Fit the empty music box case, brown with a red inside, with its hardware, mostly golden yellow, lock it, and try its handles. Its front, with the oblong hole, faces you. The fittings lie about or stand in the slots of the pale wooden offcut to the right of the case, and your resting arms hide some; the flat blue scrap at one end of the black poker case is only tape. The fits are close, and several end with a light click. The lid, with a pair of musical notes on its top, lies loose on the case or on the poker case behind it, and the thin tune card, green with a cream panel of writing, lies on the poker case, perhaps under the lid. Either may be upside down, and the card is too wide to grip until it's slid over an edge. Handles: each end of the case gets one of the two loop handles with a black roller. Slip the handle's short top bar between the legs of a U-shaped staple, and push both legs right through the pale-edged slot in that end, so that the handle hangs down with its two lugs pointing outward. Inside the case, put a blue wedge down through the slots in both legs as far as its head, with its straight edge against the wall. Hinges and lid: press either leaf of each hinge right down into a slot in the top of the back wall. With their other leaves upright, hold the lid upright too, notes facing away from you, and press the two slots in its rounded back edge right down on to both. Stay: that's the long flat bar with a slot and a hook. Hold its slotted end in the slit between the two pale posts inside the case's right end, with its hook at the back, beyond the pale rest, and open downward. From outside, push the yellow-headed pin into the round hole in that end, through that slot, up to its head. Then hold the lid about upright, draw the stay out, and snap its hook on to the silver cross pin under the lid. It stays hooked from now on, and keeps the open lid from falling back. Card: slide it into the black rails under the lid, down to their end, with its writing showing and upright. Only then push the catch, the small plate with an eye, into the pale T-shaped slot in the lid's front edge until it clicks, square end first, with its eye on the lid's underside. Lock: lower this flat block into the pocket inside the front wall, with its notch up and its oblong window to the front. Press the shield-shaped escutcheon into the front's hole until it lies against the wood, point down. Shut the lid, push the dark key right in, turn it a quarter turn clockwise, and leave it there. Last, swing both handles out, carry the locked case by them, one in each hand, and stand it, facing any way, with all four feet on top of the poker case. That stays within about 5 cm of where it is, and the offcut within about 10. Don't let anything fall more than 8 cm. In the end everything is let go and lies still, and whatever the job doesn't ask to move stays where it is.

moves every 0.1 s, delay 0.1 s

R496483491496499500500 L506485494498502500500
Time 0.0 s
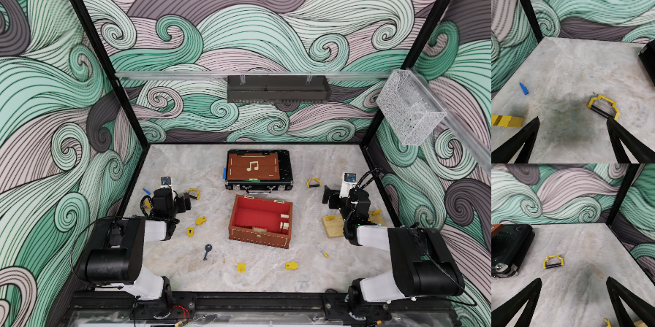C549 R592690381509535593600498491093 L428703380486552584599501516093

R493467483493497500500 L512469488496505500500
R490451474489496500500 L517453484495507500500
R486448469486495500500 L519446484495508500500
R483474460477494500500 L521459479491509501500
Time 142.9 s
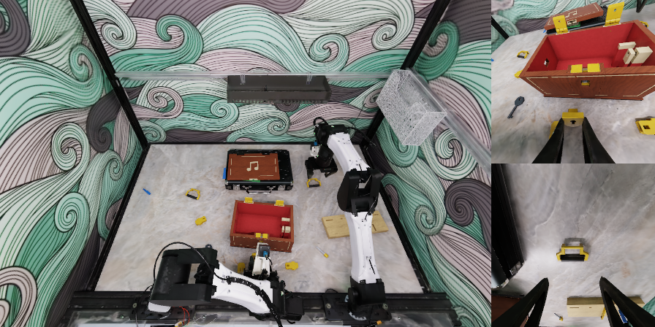C549 R578703403500600499599500510074 L509702317493551586599516498025

L510495514518507488490
L512490514516506487490
L514486514515505486490
L509487514514505488490
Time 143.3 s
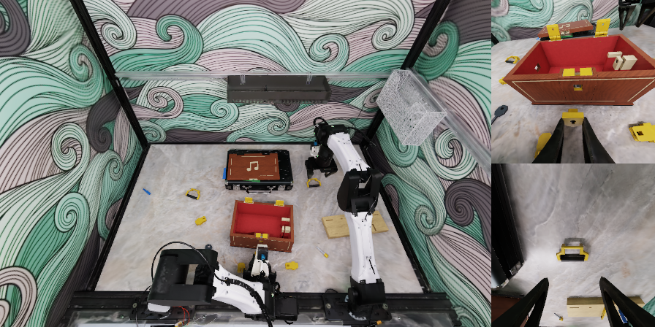C549 R578703403500600499599500510074 L512703319504542591599507492025

L506488515512503491490
L506488514510501493490
L505488515508500495490
L502489512508499497490
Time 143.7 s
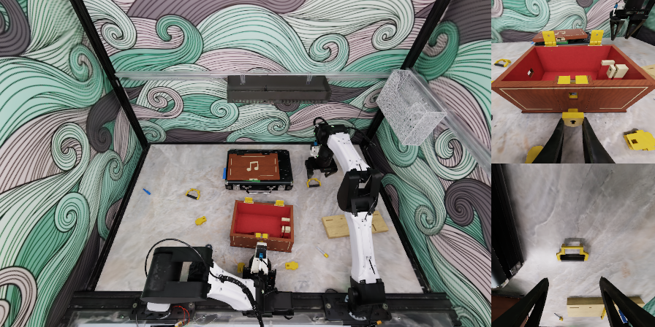C549 R578703403500600499599500510074 L514703322510537592599501488025

L498490508507499498490
L497491506507499498490
L496492505506498498490
L495492505506498498490
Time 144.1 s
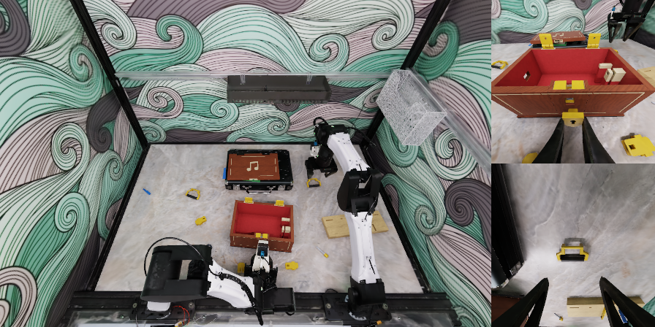C549 R578703403500600499599500510074 L515702324512536593599500487025

L495492505506498498490
L495493505506498498490
L497495504504498499490
L499497502
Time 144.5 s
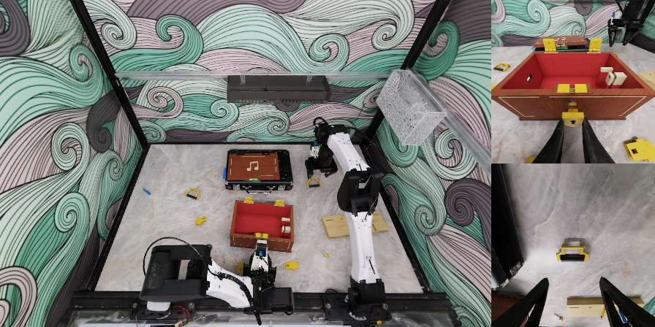C549 R578703403500600499599500510074 L514701324511532594599500489025

hold
hold
hold
hold
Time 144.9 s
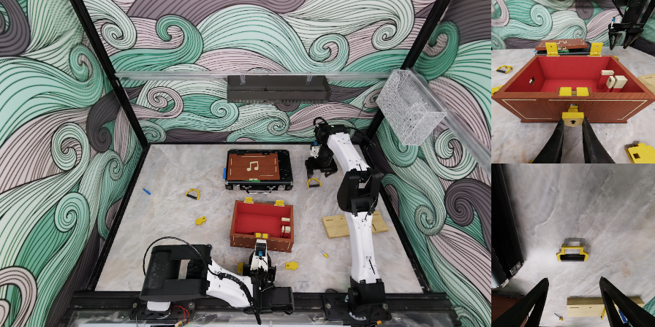C549 R578703403500600499599500510074 L513700325510530595599500489025

L502501498
L502502496
L503502499
L502502503
L502503504
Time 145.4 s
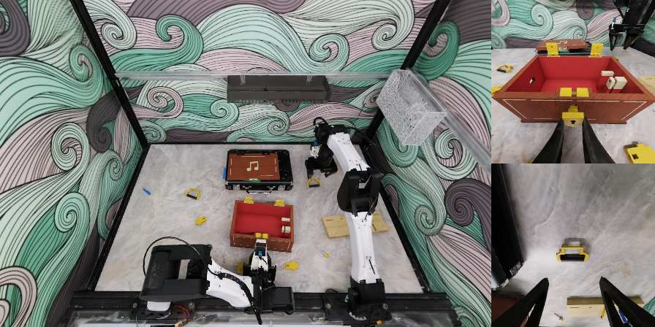C549 R578703403500600499599500510074 L514700325510530595599499490025

L501503503
L500504501
L500504499
L499504499
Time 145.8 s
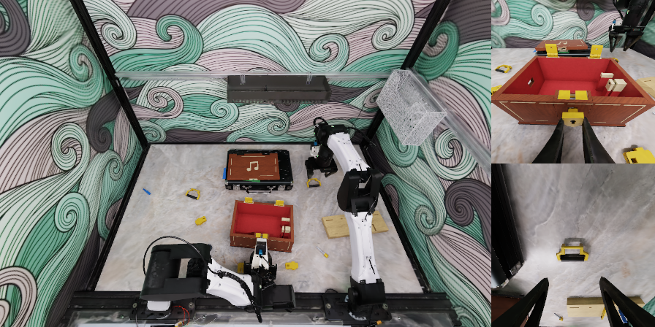C549 R578703403500600499599500510074 L514699326510530595600498490025

L499504499
L499504499
L499504499
L499504499
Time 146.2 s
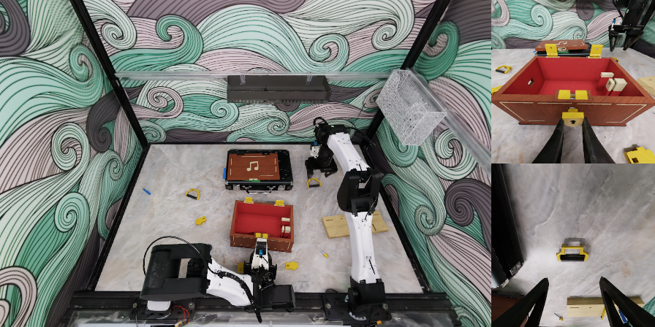C549 R578703403500600499599500510074 L514700326510530595599499490025

L500503499
L500503499
L501502499
L501502499
L501502499
L501502500
hold
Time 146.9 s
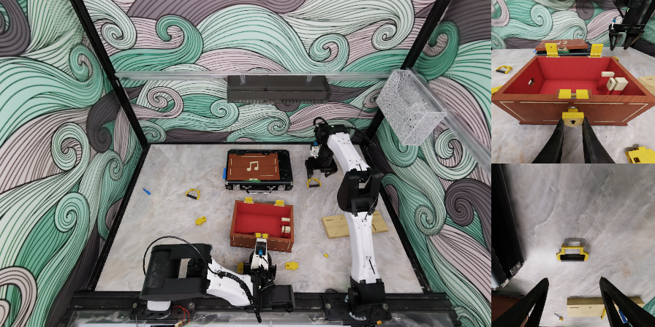C549 R578703403500600499599500510074 L514700326510530595599499490025

hold
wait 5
L500500501
L500500503
L500500504
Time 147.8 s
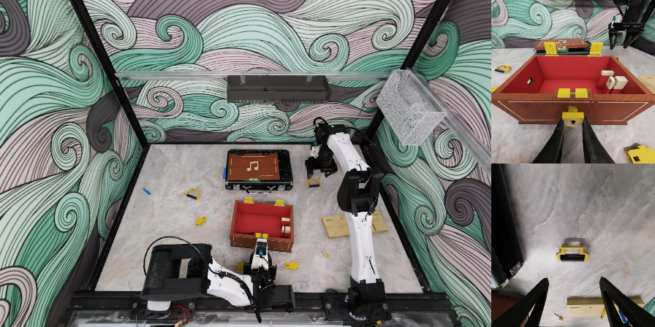C549 R578703403500600499599500510074 L514700326510531595599499489025

L500501505
L499501506
L499501507
L499501509
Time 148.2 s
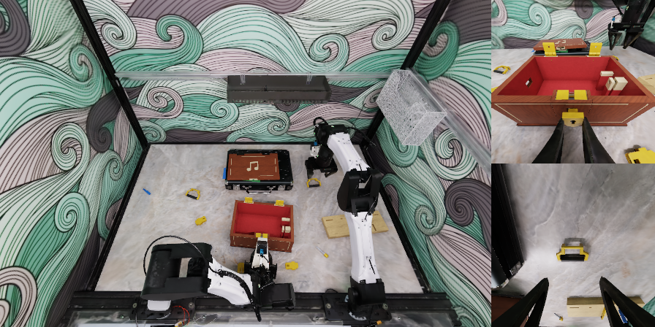C549 R578703403500600499599500510074 L514700327511530595599500489025

L500500510
L500500507
L499500505
L499500503
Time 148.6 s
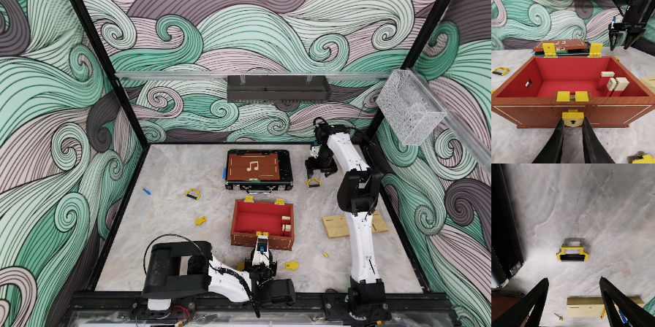C549 R578703403500600499599500510074 L515700329510530595599500489025

L499500503
L498500503
L498500503
L498500502
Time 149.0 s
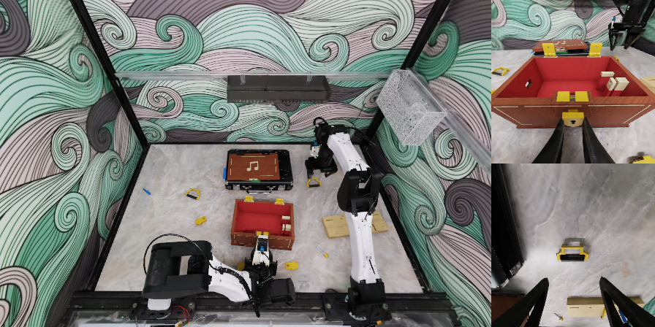C549 R578703403500600499599500510074 L515700329511530595599500489025

L498500501
L498500501
L498500501
L498500501
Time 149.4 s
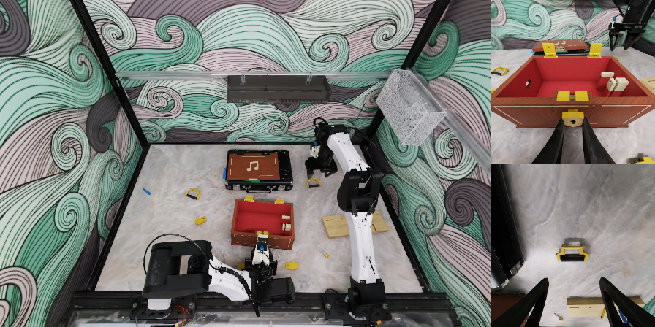C549 R578703403500600499599500510074 L515700329511530595599499489025

hold
hold
hold
hold
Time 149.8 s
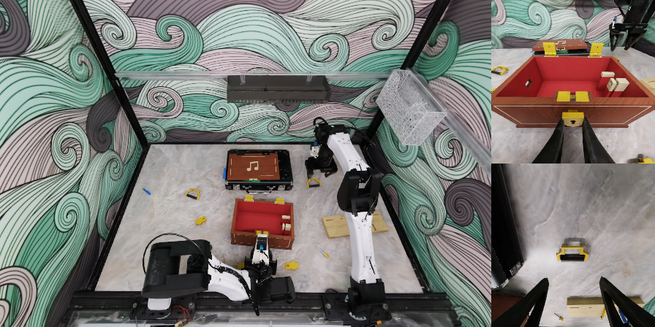C549 R578703403500600499599500510074 L515700329511531595599499489025

L499501502
L500501504
L500501506
L501501508
L502500505
L503500503
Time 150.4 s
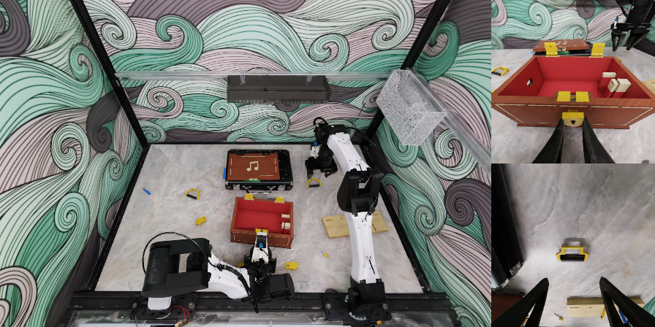C549 R578703403500600499599500510074 L514700331510530595600499490025

L503500500
L504501500
L504501500
L504500500
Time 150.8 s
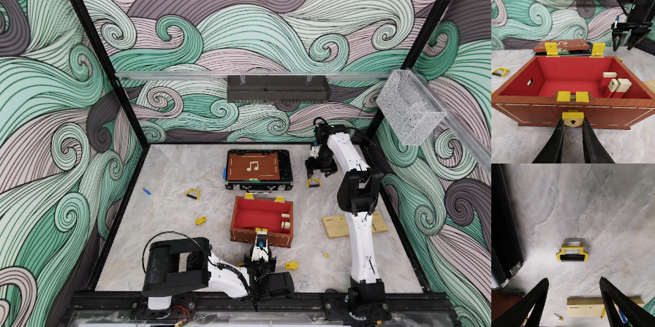C549 R578703403500600499599500510074 L514700332509530595600500490025

L503501499
L503500499
L503501499
L503500499
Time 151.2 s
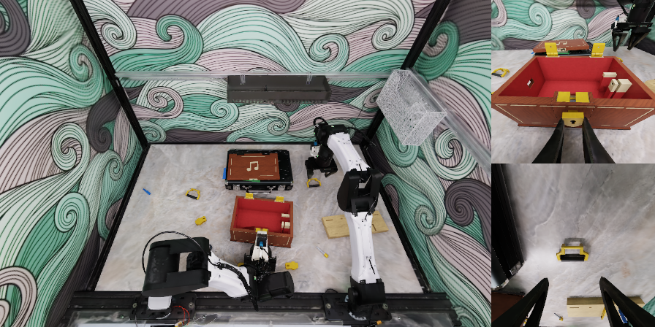C549 R578703403500600499599500510074 L514700332509530595600500490025

L503500499
L503500499
L503500499
L502500501
L502500504501501499490
L501500506502502499490
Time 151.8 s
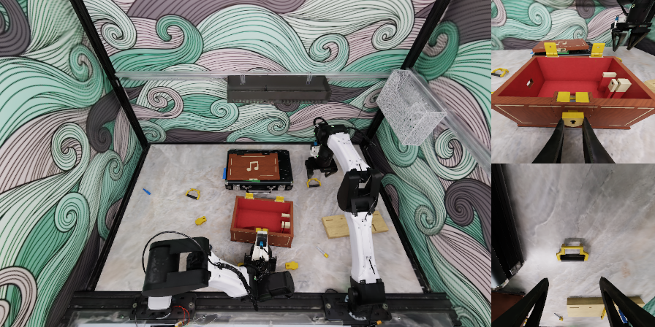C549 R578703403500600499599500510074 L515700332510531595599500490025

L500500508503502500490
L499500509503501500490
L499500509503501500490
L499500507
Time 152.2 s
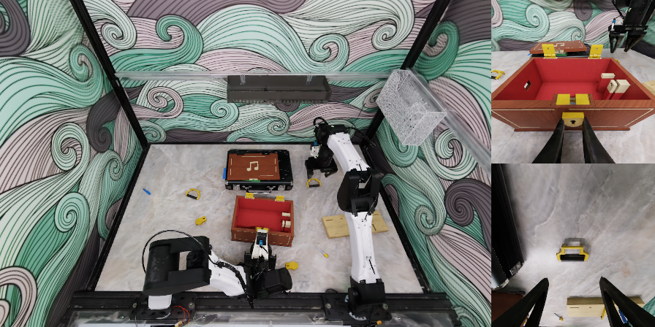C549 R578703403500600499599500510074 L515700334513529595599499487025

L498500505
L498500504
L497500503
L497500502
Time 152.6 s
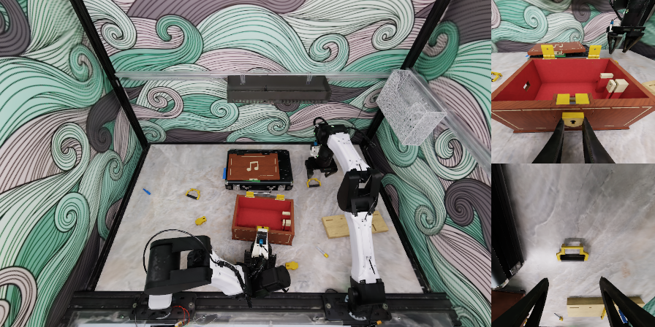C549 R578703403500600499599500510074 L516700335514528595599499486025

L496501502
L496500502
L496500502
L496500502
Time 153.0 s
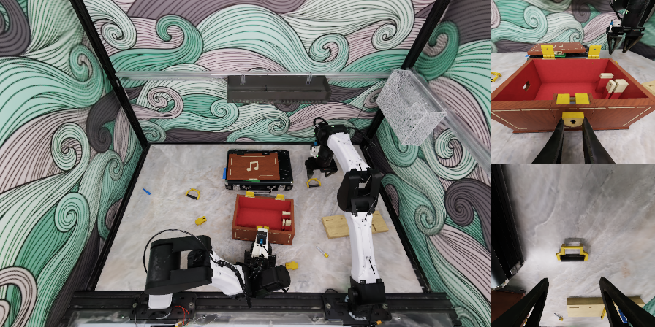C549 R578703403500600499599500510074 L516700335514528595599498486025

L496500502
L497500501
L497500501
L497500501
L497500501
L497500501
L497500500
L498500500
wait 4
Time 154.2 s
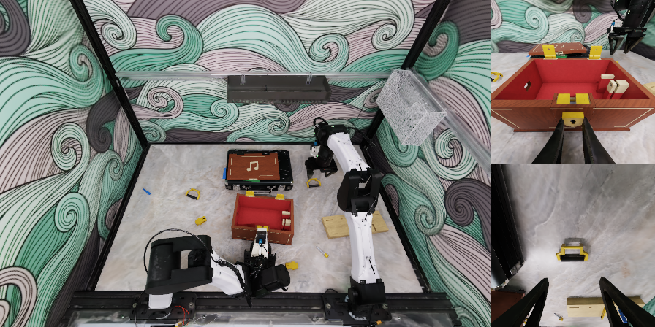C549 R578703403500600499599500510074 L515700335513527595599499487025

hold
hold
hold
hold
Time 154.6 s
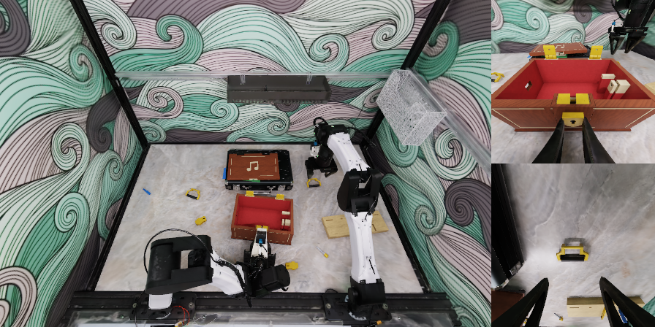C549 R578703403500600499599500510074 L515700335513527595599499487025

L500500500498500500518
L500501501496500501518
L501500501496500501516
L506497500497501497500
L509491492497502495500
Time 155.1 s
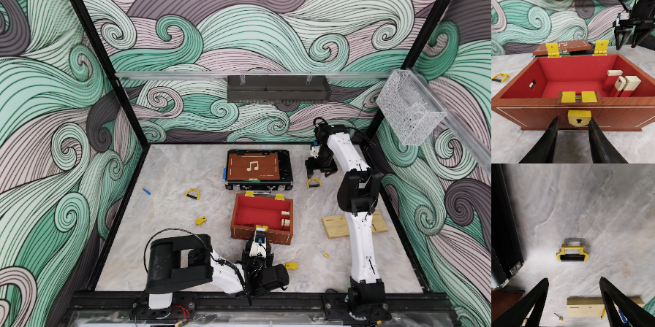C549 R578703403500600499599500510074 L512702336509529595599505489041

L509488487497502495500
L509486484498502495500
L509486485498502494500
L509482482499502493500
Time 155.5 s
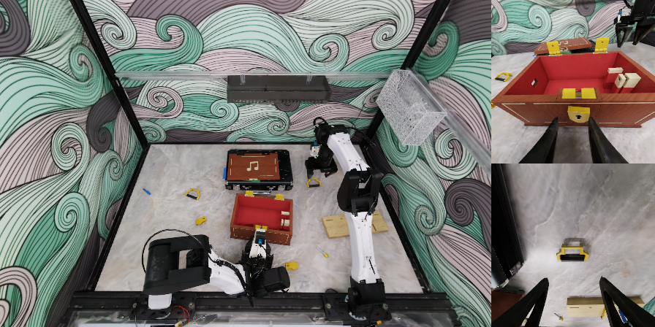C549 R578703403500600499599500510074 L511702334508530595599507489041

L509477479499502492500
L511476482500502491500
L511480488500501491500
L509485494499500492500
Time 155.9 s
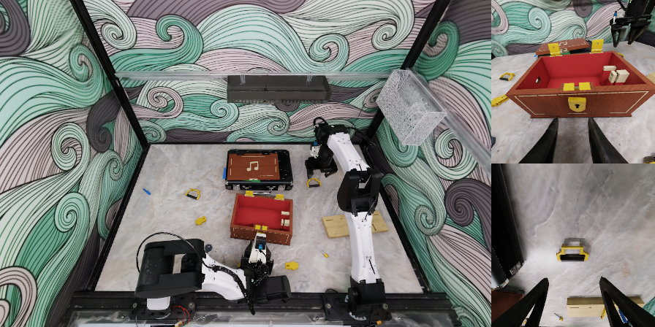C549 R578703403500600499599500510074 L511700330509531595599508488041

L510488496499500492500
L512487496499501491500
L513487496499501491500
L512489496499502492500
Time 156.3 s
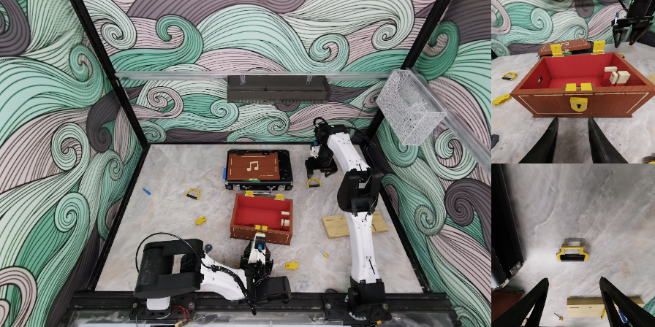C549 R578703403500600499599500510074 L511699329509531595599507489041

L509492496499502494500
L505497498499501497500
L503500499
L502501499
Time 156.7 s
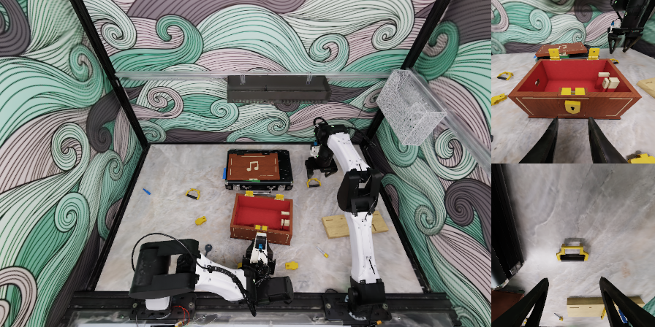C549 R578703403500600499599500510074 L513696329511530595599501488041

L501502499
L500503499
L500503500
L500503500
L500502500
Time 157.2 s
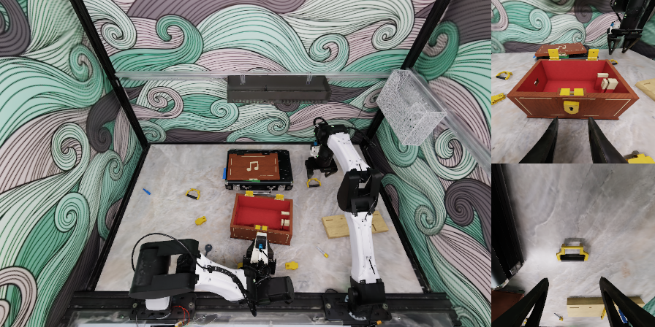C549 R578703403500600499599500510074 L514696329511530595599500488041

L500502500
hold
hold
L499498501497502508500
L498496502494504515500
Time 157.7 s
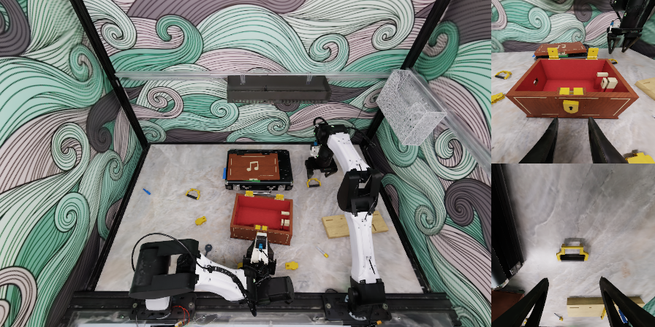C549 R578703403500600499599500510074 L514696328512531594599500488041

L498492503491506520500
L497490503489508523500
L495490505488508524500
L494492505487510526500
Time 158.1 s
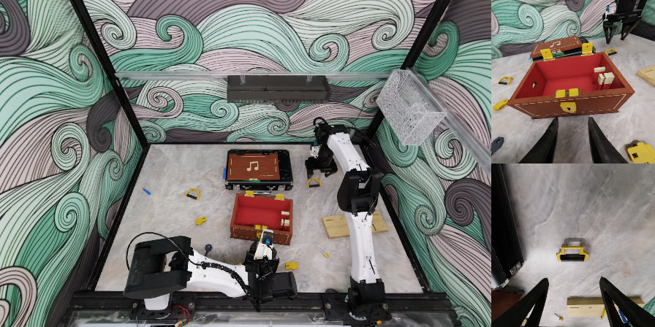C549 R578703403500600499599500510074 L515693328512540591597514481041

L494494504486511527500
L493494504486512527500
L494494504485513525500
L494494504485514524500
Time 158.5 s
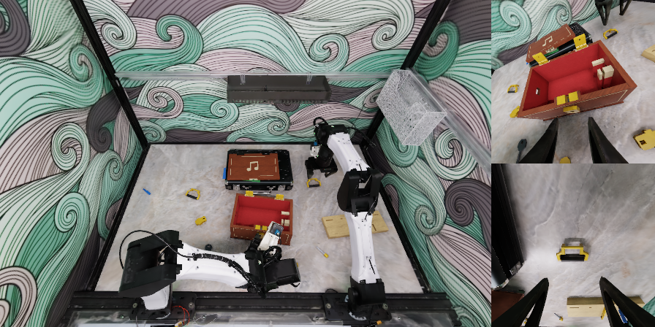C549 R578703403500600499599500510074 L515691330509554584590532469041

L494493504485515523500
L495492504484516522500
L495492504484517521505
L495492504483518520505
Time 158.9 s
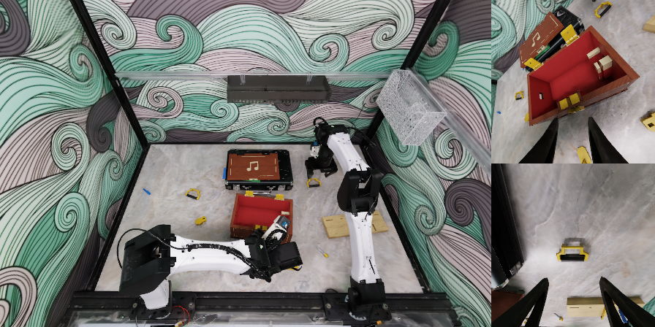C549 R578703403500600499599500510074 L515688332506568574577544453042

L495494504483519519500
L496495504483520518500
L497498503482521517500
L497500503481521516500
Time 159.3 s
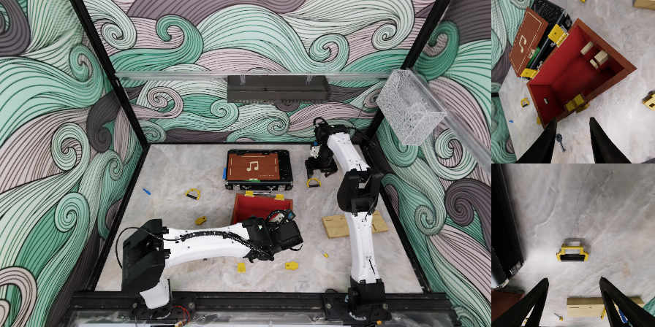C549 R578703403500600499599500510074 L515684335505579561561546435046

L497504503481522515500
L497506502481523514500
L498507501480524512500
L499507501480524510500
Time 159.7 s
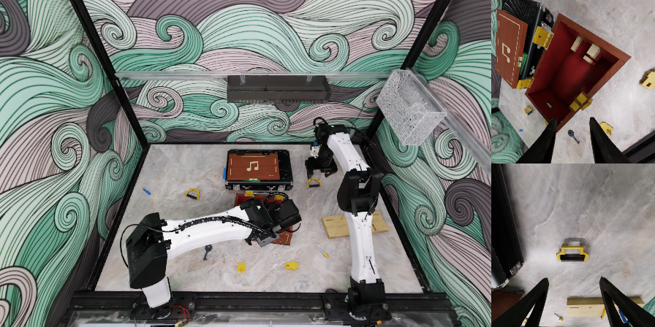C549 R578703403500600499599500510074 L514683337505589546542540419046

L500507500480525508500
L500508499480525506500
L500509498480526504500
L501510497480526502500
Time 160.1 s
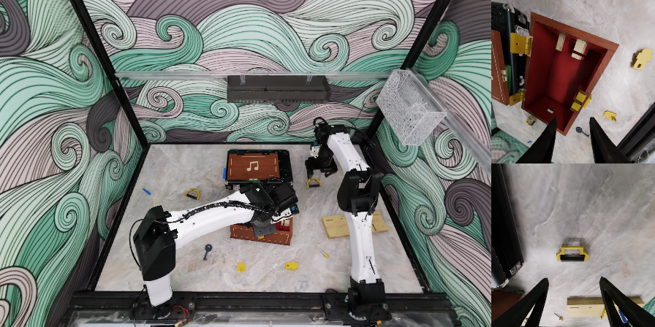C549 R578703403500600499599500510074 L514683339506596529521527406046

L501512496480526499500
L502513495480527497500
L503513494484521497500
L504513494489516497500
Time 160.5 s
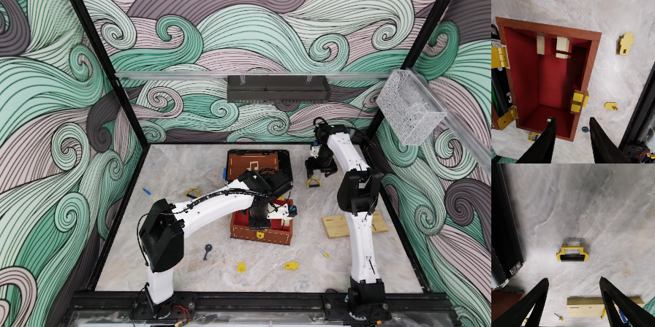C549 R578703403500600499599500510074 L513686340510599510500510401046

L505513493492511497500
L504513495493508497500
L502515497494507497500
L501517498494505498500
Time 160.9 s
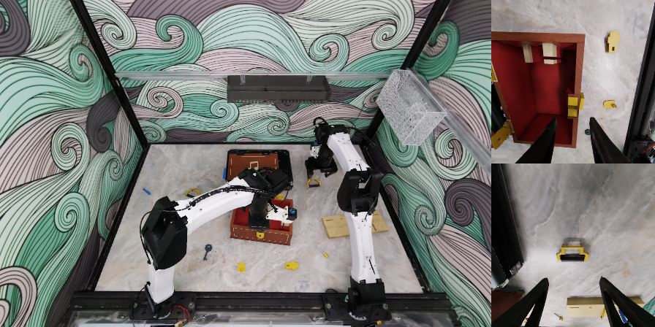C549 R578703403500600499599500510074 L514687339513599503490504401046

L500516498495504499500
L501513498496502499500
L501511498496502499500
L500510498496501500500
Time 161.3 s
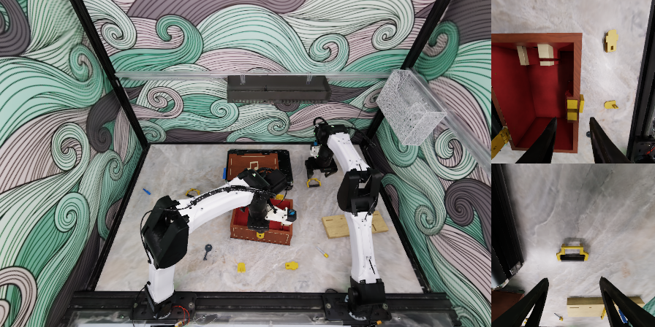C549 R578703403500600499599500510074 L514689339514599501487503401046

L500510498496501500500
L500510498496501500500
L499508499497500500500
L499505499
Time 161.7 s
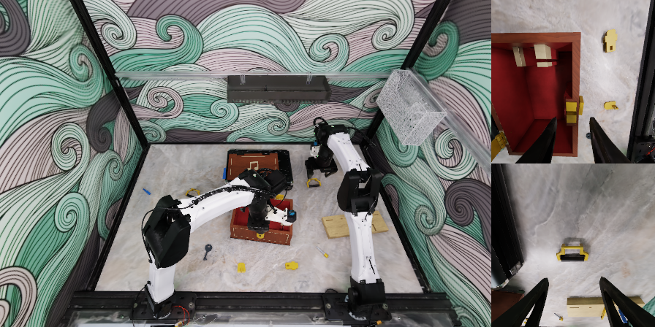C549 R578703403500600499599500510074 L514690339513599499486501401046

L500502499
hold
hold
hold
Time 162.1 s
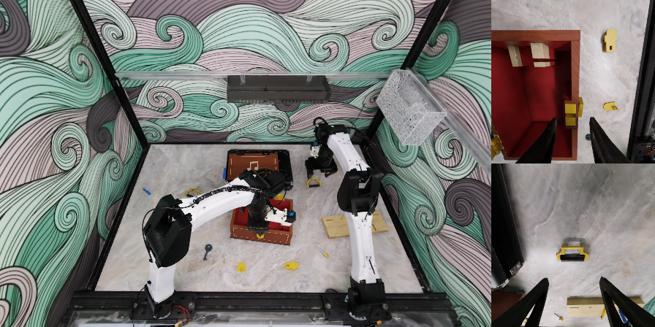C549 R578703403500600499599500510074 L514691339514599498486500401046

hold
L500506500
L500513500
L500516500
L501515501
L503512503
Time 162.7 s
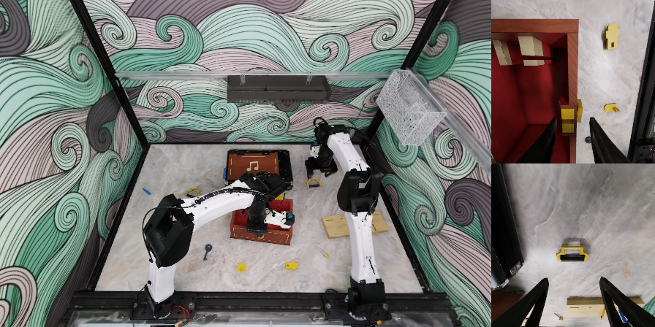C549 R578703403500600499599500510074 L514695338513599497486499401046

L503507503
L503506503
L502507502
L502509501
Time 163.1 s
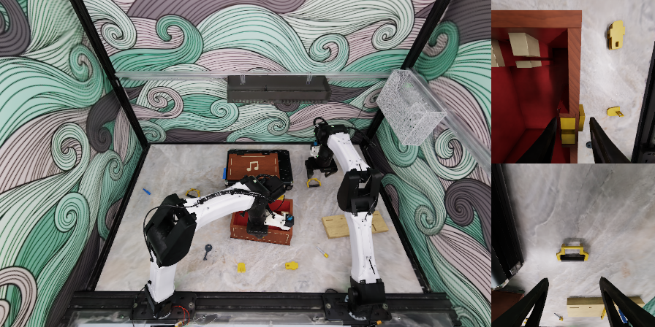C549 R578703403500600499599500510074 L514698338513599498486499401046

L501510501
L502507501
L502504501
L502501502
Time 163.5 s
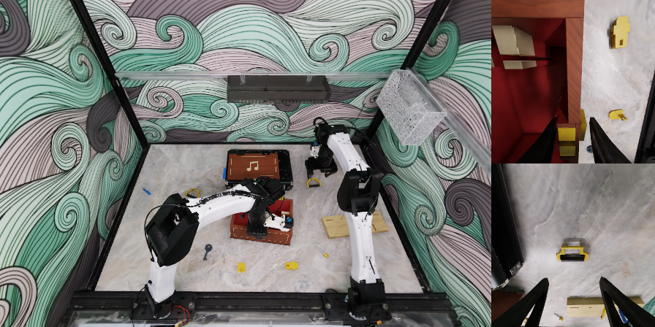C549 R578703403500600499599500510074 L514701338513599497486499401046

hold
hold
hold
L500500500500500500474
